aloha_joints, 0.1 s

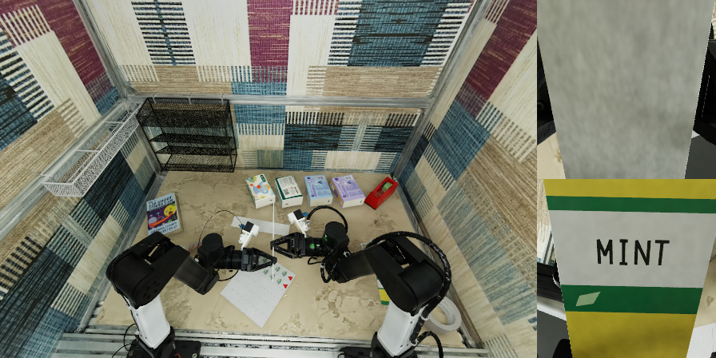R joints 28 103 33 70 -63 66, 264 -3 154, 1 100 0, 37 -1 -93, 92. L joints -31 103 24 78 59 -66, 223 4 136, 0 -100 -1, -37 -1 93, 51. Camera -102 -1 834, 69 3 -72, 3 -100 -1
[-0.536, 1.793, 0.419, 1.354, 1.036, -1.160, 0.55, 0.482, 1.804, 0.573, 1.218, -1.091, 1.157, 1.00]

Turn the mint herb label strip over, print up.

[-0.537, 1.793, 0.420, 1.354, 1.036, -1.160, 0.48, 0.482, 1.796, 0.575, 1.194, -1.091, 1.151, 0.56]
